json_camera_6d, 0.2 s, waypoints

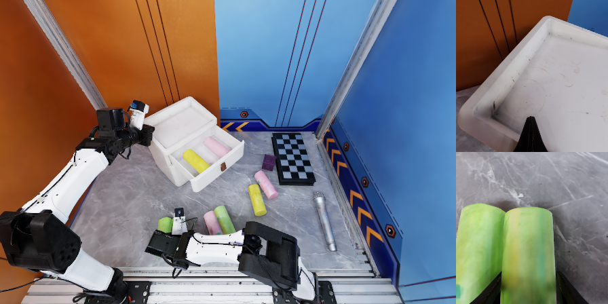R -185 320 735, -27 14 95, 96 -3 28, 54. L -294 -88 750, 29 -32 90, 94 26 -21, 0. Camera 795, -1 -65 -76
{"right": {"position": [-0.185, 0.320, 0.735], "rotation": [-0.065, -0.990, 0.124, 0.960, -0.028, 0.278], "gripper": 0.054}, "left": {"position": [-0.294, -0.088, 0.750], "rotation": [0.170, -0.911, -0.375, 0.943, 0.261, -0.207], "gripper": 0.000}}

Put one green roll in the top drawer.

{"right": {"position": [-0.186, 0.320, 0.735], "rotation": [-0.066, -0.990, 0.125, 0.960, -0.029, 0.278], "gripper": 0.000}, "left": {"position": [-0.296, -0.073, 0.761], "rotation": [0.168, -0.939, -0.300, 0.949, 0.236, -0.210], "gripper": 0.000}}
